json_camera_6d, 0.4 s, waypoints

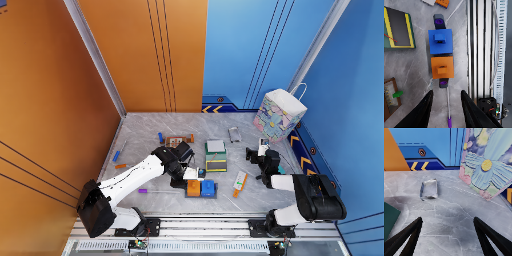R 367 125 919, 4 -44 90, 100 2 -3, 92. L -29 251 743, 31 64 70, -8 75 -65, 49. Camera 879, 0 -64 -76
{"right": {"position": [0.367, 0.125, 0.919], "rotation": [0.007, -0.896, -0.445, 0.999, 0.022, -0.029], "gripper": 0.092}, "left": {"position": [-0.029, 0.251, 0.743], "rotation": [0.946, -0.149, -0.287, -0.079, 0.754, -0.652], "gripper": 0.049}}

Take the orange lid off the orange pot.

{"right": {"position": [0.367, 0.124, 0.919], "rotation": [0.007, -0.896, -0.445, 0.999, 0.022, -0.029], "gripper": 0.092}, "left": {"position": [-0.015, 0.243, 0.747], "rotation": [0.940, -0.204, -0.273, -0.022, 0.763, -0.646], "gripper": 0.050}}
